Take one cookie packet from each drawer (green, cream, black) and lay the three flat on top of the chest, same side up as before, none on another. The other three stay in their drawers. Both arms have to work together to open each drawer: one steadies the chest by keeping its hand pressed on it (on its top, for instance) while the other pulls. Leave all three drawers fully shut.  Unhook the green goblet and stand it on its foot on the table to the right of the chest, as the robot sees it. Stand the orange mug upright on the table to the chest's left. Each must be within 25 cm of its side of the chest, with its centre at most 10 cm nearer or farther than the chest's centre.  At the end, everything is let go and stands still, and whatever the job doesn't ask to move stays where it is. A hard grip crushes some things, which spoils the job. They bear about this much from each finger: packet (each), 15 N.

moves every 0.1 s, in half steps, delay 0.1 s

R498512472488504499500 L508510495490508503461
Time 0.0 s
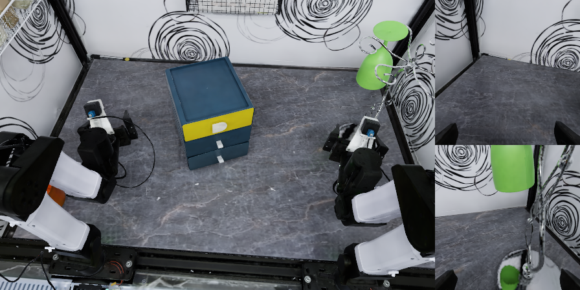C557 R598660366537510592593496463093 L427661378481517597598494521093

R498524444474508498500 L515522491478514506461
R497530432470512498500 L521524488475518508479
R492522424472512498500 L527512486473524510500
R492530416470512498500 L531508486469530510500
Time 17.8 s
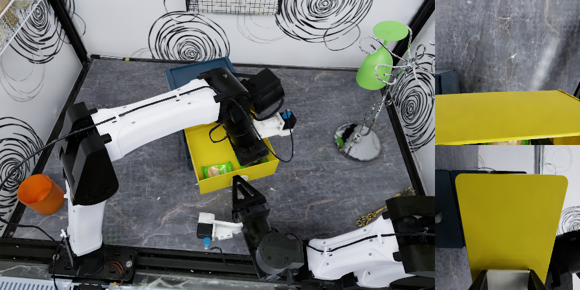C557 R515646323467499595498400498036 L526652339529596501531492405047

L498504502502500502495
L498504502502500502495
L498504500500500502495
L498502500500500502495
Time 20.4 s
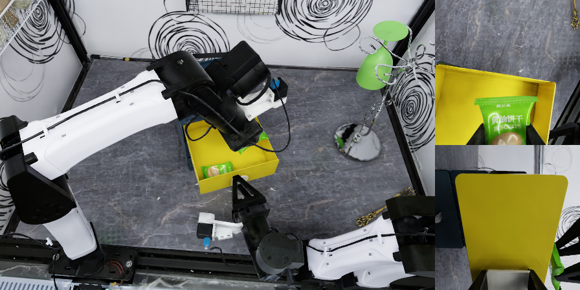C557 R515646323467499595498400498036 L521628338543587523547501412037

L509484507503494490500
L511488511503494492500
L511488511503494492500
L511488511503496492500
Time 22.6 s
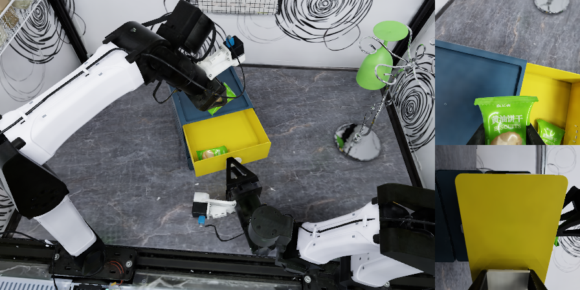C557 R512646335466499594497400498036 L504624363548582532555501416037

R465504539498488498490 L463510569496502498500
R465506539498488498490 L461518571492502501500
R465506541498488498490 L459524567490502501500
R467508541498488498490 L455524566490500501500
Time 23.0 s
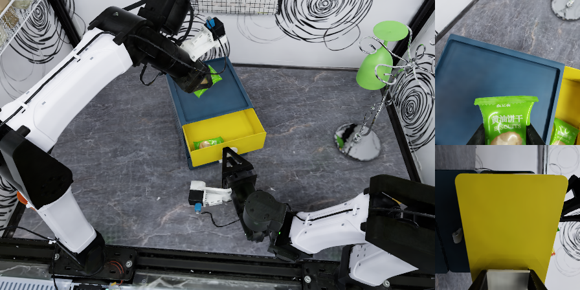C557 R510646342466499594497400498036 L496622375547580536559502419037

R467508541498490498490 L450530560488498507500
R469510542498490498490 L448536556487496511500
R471510542498490498490 L448542552485494515500
R473508544498492498490 L463562541480494522500
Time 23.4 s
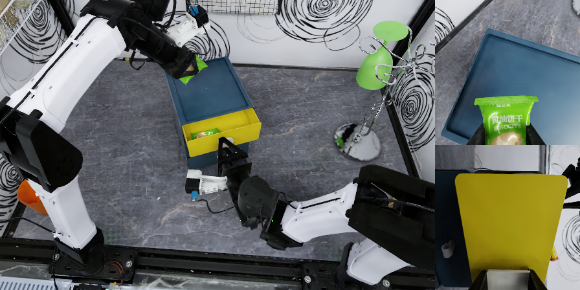C557 R507646350466500594497400499036 L486623387543582537564502423037

R473506544498492498490 L478576532474494528500
R475506542498494498490 L504570532485498515500
R479506540 L521558535496502500500
R482506533498496500490 L519550519
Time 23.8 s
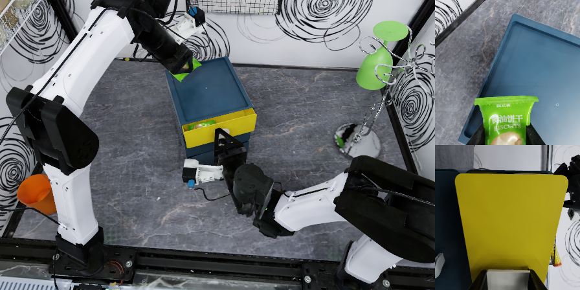C557 R505646356466500594497400499036 L483629393535587535567503425037

R486504531500498500490 L517542513500504496500
R492504525500500500490 L510538497494504498500
R496502522500502502490 L505532486490504499500
R497502516 L503526484490504499500
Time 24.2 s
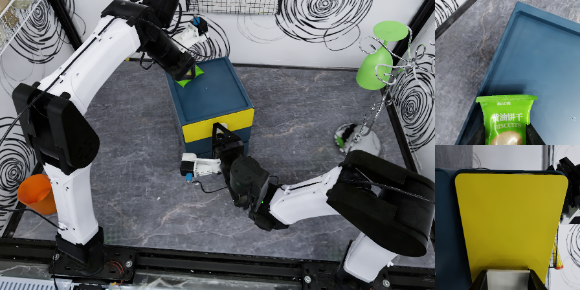C557 R504646359466500594497400499036 L484636395535587534567503425037

R497504514 L503522484490504501500
R499502512 L501522484490504501500
R499502512 L501520484490504501500
R499502510500500500519 L501520484490504501517
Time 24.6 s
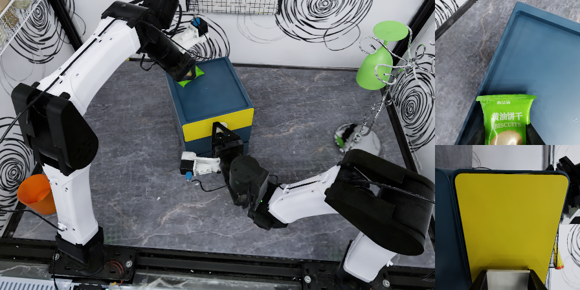C557 R504646360467500594497400499036 L484636395535587535566503425037

R499502510500500500519 L501522484490504501517
R499502508500500502515 L501520484490504501510
R500506506 L501516486490502501500
R502506504 L501514488492502501500
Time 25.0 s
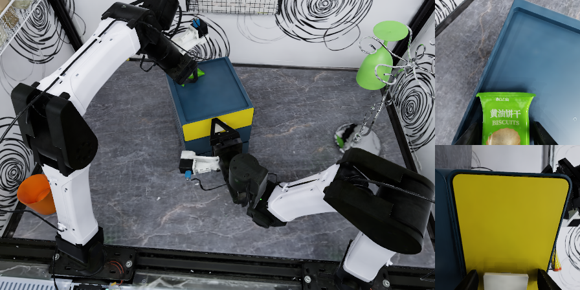C557 R504646361466500594495400498054 L484637394536587534566502425053

R502502502498500506500 L501514490492502501500
R515498485498504506500 L503484488496502494500
R526496470499508508500 L507454487499502486500
R537494453501512508500 L509424489503502480500
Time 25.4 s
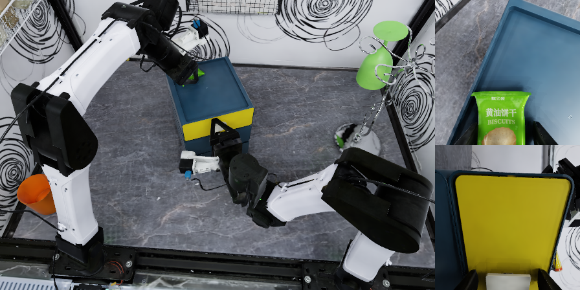C557 R504647361467500594495400499054 L485637392537588531565499424053

R535488455501512508500 L510420495507500479500
R525482452501506512500 L507410512521496480500
R521486452499502514500 L502414522531490482500
R513524459491496511475 L498424500529486486500
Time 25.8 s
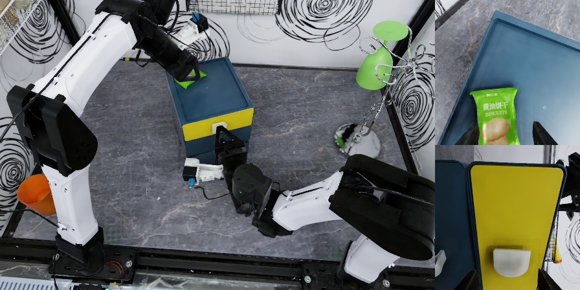C557 R507647355469500595496400499054 L487631390543586530564495423053

R506554469482492507475 L500432476529484490500
R505546482484494507487 L499444486523486492500
R505558486484496501500 L510452475522488494500
R505570488484496497500 L514462471520488495500
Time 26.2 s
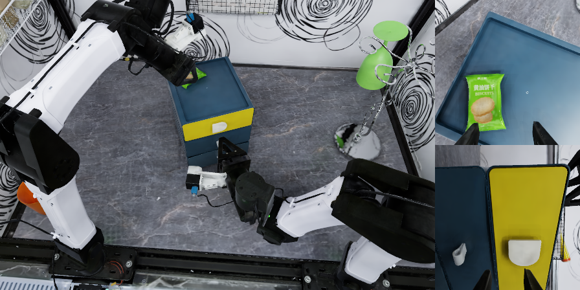C557 R508651352467504594500400504030 L486626383544583535567497426053

R507570487484498495500 L511476465516490497500
R511570489483498493500 L517470461518494495500
R513562489485498493500 L520466466523494490500
R510550493489498489500 L519488481523498490500
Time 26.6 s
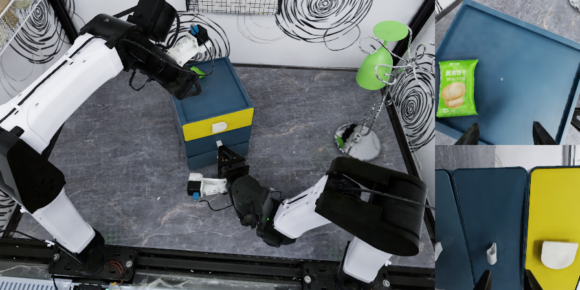C557 R508661351466511593498401511030 L488628373543583535566497425053

R506542496493496484500 L518502499521502490500
R500526506495496486500 L514508521519500491500
R495520516497496488500 L512512529518498493500
R490514529497496490500 L510504527517498491500
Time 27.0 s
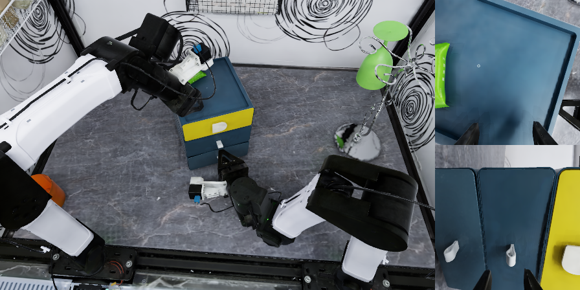C557 R508666352465516592493401514030 L489636367543584534565497424053

R485510535497496492500 L508492527519498491500
R488506523497496492500 L508484525517498491500
R493502519500500496500 L508490523514498493500
R499502516500504496500 L506496524512498495500
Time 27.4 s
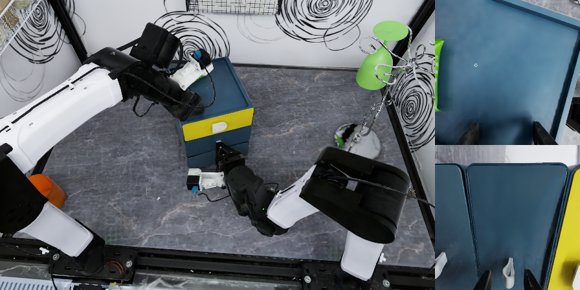C557 R506665358465516592493401514030 L490637368545582536565498424053

R503500520502506498500 L503500520510498495500
R505500514500506498500 L503500518508496497500
R504502504 L501504514506496500500
R502502498 L499510510502496500500
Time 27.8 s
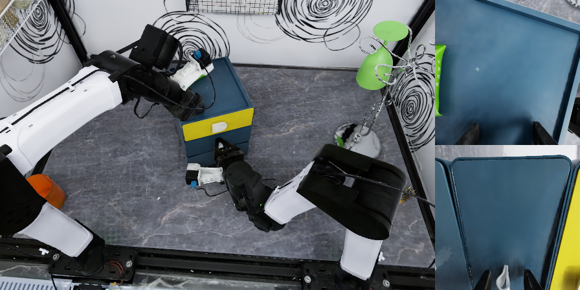C557 R506665360466515593494401514030 L490637368546580538564499424053

R502504496 L497516508502498502500
R502504496 L494520504498498504500
R502504496 L492526503496498504500
L492526503496496504500
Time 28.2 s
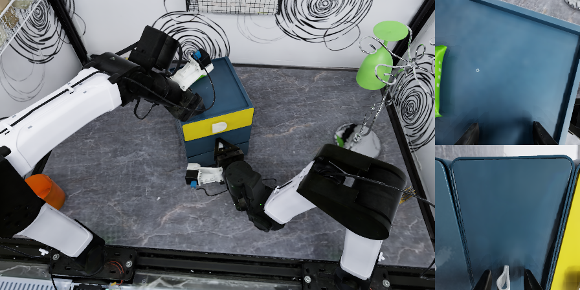C557 R506665360466516593494401514030 L490637368547579539564500424053

L492526503496496504500
L492526503494496506500
L492526503494498506500
L492526503494498506500
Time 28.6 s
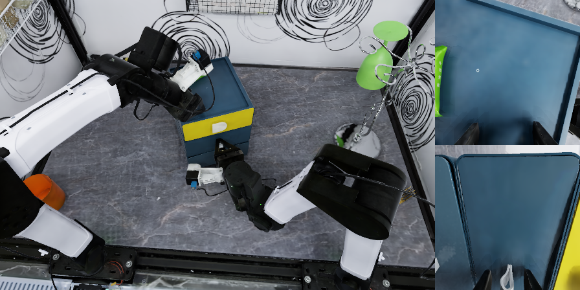C557 R506666360467516593493401515030 L490637368547578540564500424053

L492526503494496506500
L494526502494496506500
L492526503494498506500
L492524503494498506500
L492526503494498506500
L494526500494498506500
R500498500502498500471 L494526500494498506500
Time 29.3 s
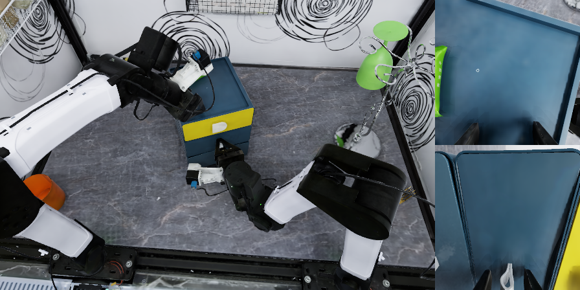C557 R507666361468516593493401515030 L490637368547578540564500424053

R500498500502498500471 L494526502494496506500
R500498500502500500488 L492526503494496506500
R500498498 L492526503494496506500
L492526503494498506500
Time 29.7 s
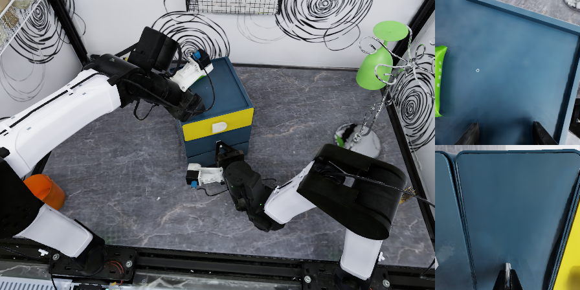C557 R507666361468516593492401514004 L490637368547578540564500424053

L492526503494498506500
R511494489502504506497 L492526503494498506500
R521488480503510510497 L494526502494496506500
R531490458503514508497 L494526500494498506500
R540490443501516510497 L492526503494496506500
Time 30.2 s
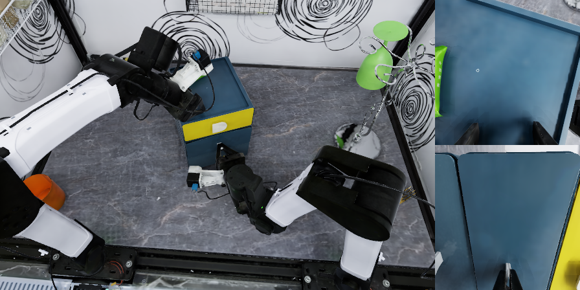C557 R507666358468515593493401514004 L490637368547578540564500423053

R547498430498516506497 L492526503494498506500
R549504428498516502497 L492526503494496506500
R546506442498518500497 L492526503494498506500
R548510440498518498497 L492526503494498506500
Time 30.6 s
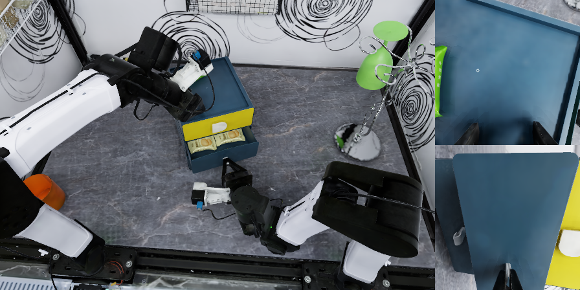C557 R512665344470515594493401513004 L490637368547578540564500423053

R549512436498516498497 L492526503494496506500
R550512438498516496497 L494526500494498506500
R547512436500514496497 L494526500494498506500
R545510432500512496497 L492526503494496506500
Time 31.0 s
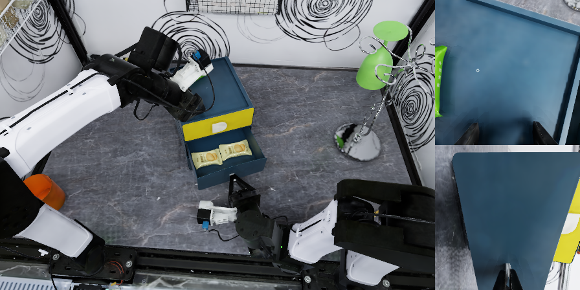C557 R516666334471515594492401514004 L490637368547578540564500423053

R542510445500510496497 L492526503494496506500
R522500448500502500497 L492526503494496506500
R502494450500494504497 L492526503494498506500
R499496464500494502497 L492526503494498506500
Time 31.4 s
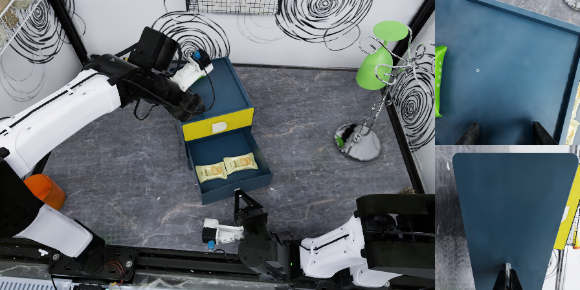C557 R518666324469515594492401513004 L490637368547578540564500423053

R505500484 L492526503494498506500
R510502501 L483498493487494511500
R510504501 L475470486481492515500
R508502501 L473458484479490516500
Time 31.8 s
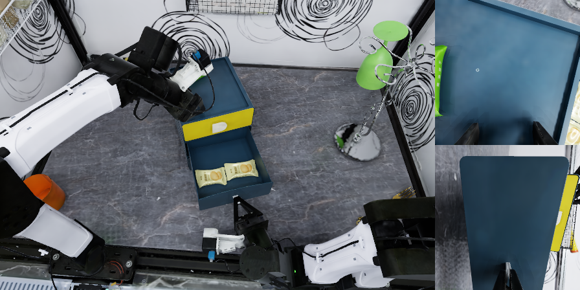C557 R517665320465515593492401513004 L490637367546580538564499423053

R508502501 L490446497494486506500
R508500501 L506442506510482497500
R506500502 L529450490516480495500
L546448473520482493500
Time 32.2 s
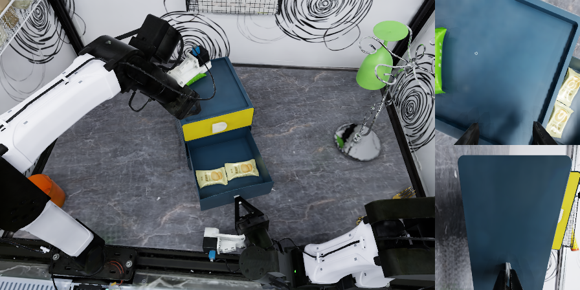C557 R518665320467515593492401513004 L489633364539586532567497426053

L538446477521484490500
L532450472519482489500
L532456470517482489500
L534462465517482491500
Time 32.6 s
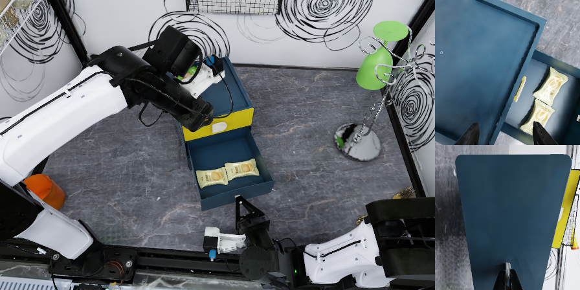C557 R518665320467515593493401513004 L495632354538586534569499427053

L547460456517488489500
L547458458517490487500
L551454458517492485500
L535456479517490485500
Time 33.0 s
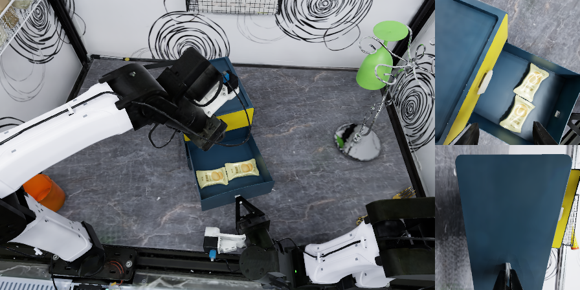C557 R518665320467515593492401513004 L503632343538586535568500426053

L539462479515502483500
L546466477515516483500
L549466478515518481500
L549480482513532483500
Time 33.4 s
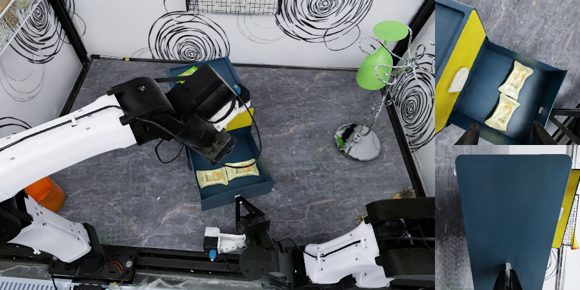C557 R518665320467515593492401513004 L507633336540585534564501423053

L544496493511540485500
L536520501509550489500
L533530508509552489500
L529516516511540487500
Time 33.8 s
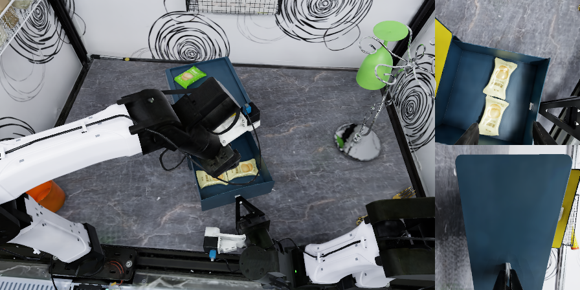C557 R518665320467515593492401513004 L510639331544587524548500412053

L525512518509528489500
L524508522507520491500
L518512527506512494500
L514516527506508496500
